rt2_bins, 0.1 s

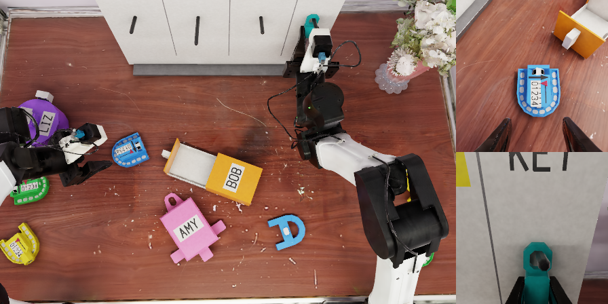R 582 -181 175, 99 -3 11, -3 -100 -1, 21. L 360 271 67, 30 -63 -72, -91 -42 -2, 53. Camera 159 2 859, 24 -1 -97, -2 -100 1

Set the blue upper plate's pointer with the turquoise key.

0 128 128 128 128 128 128 255 129 125 124 128 128 128 111
